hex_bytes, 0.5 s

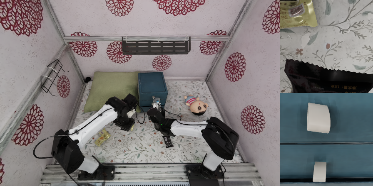R 97 743 488, -4 40 91, 100 0 5, 36. L -82 713 336, 8 99 6, 87 -5 -49, 40. Camera 885, 0 77 64, 100 1 0

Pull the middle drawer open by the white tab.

7B08419417CE7C87C4AA0800800800800800800987
